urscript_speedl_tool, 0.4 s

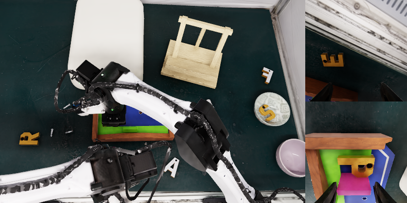R -60 805 285, 0 100 0, -4 0 100, 58. L -50 763 77, 0 100 1, -88 1 -47, 74. Camera 860, 6 92 38, 100 -7 0

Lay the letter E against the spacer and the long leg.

speedl(in_tool([-0.001, -0.003, 0.000, 0.00, 0.00, 0.00]), a=5) # right
rq_move(85) # right
speedl(in_tool([0.003, -0.071, 0.072, 0.06, 0.00, 0.00]), a=5) # left
rq_move(49) # left
